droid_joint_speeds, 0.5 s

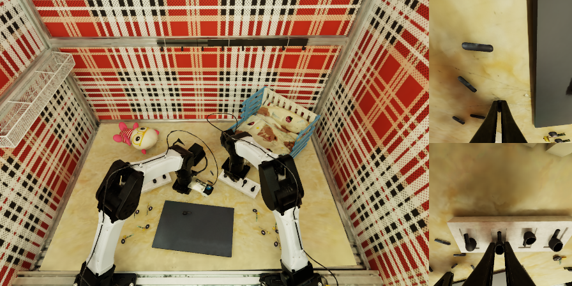R joints 23 127 101 -64 0 55, 389 -140 32, -2 0 -100, -54 -84 1, 14. L joints -36 128 97 -60 -1 76, 344 63 14, -1 2 -100, -93 37 1, 5. Camera -118 -56 885, 64 0 -77, 0 -100 0

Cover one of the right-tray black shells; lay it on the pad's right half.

[0.33, -0.68, -0.70, 0.53, 0.40, -0.57, 0.90, 0.29, -0.60, -0.46, 0.11, 1.02, -0.01, 1.00]
